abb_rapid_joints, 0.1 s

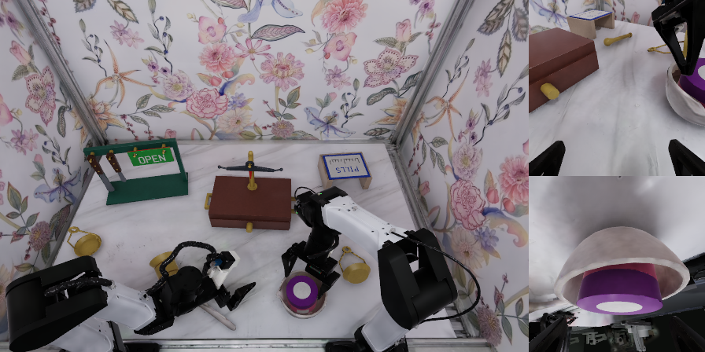R joints 26 91 62 -79 -24 61, 151 -153 94, -43 25 -87, -62 -78 8, 91. L joints -60 89 12 56 -5 -3, 194 7 68, 56 -76 -35, -80 -59 0, 93. Camera -144 -53 865, 64 0 -77, -1 -100 0
T_ROB_R: MoveAbsJ [25.9,91.3,62.4,-78.9,-24.1,61.4], vmax, fine, tool0;
T_ROB_R: g_MoveTo 91.5;
T_ROB_L: MoveAbsJ [-59.6,88.6,12.0,56.1,-4.9,-2.7], vmax, fine, tool0;
T_ROB_L: g_MoveTo 92.8;

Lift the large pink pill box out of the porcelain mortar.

T_ROB_R: MoveAbsJ [26.8,91.8,60.3,-77.0,-24.2,62.9], vmax, fine, tool0;
T_ROB_R: g_MoveTo 92.0;
T_ROB_L: g_MoveTo 93.7;
